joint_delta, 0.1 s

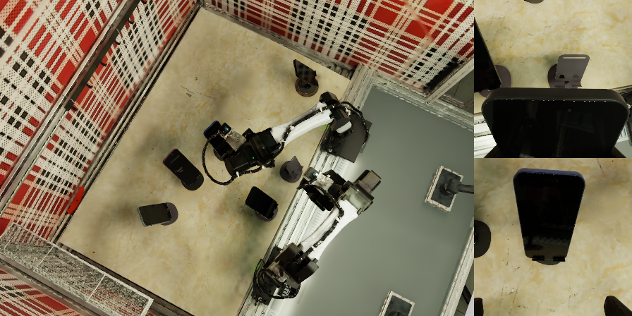R joints 55 112 107 -72 33 65, 311 -13 198, 54 -15 -83, -25 -97 2, 93. L joints -107 96 96 -90 -36 -99, 10 -9 242, 55 -18 -82, -17 -98 9, 72. Camera 125 331 1563, 11 -22 -97, -89 -46 0

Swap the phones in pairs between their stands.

R500500500500500500501 L505502498504498505459
